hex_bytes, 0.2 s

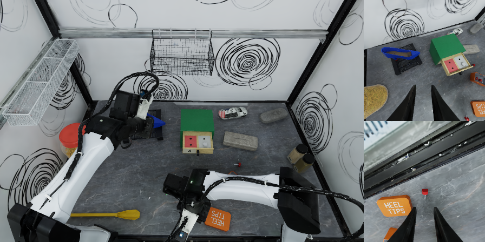R 45 792 220, -2 100 -9, -91 1 42, 34. L -120 577 473, 24 71 66, 94 0 -34, 30. Camera 861, 1 76 64, 100 -1 0

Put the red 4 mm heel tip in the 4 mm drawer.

8128688DE77B81180AA20800800800800800800AD1
